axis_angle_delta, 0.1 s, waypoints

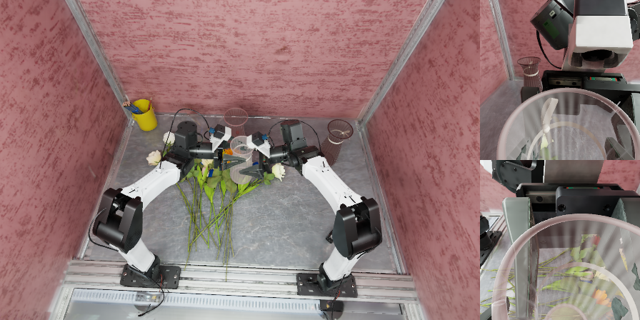R 338 -3 260, -2 95 -31, 100 2 0, 92. L 353 7 285, 7 -99 -9, -100 -7 4, 66. Camera -131 -8 988, 54 2 -84, 5 -100 1

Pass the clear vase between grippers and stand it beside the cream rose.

right position: 0.4 -5.1 0.2; rotation: -0.33 0.48 -0.81 2.8; gripper: 9.2
left position: 0.9 1.4 0.6; rotation: -0.47 -0.82 -0.32 1.3; gripper: 2.5
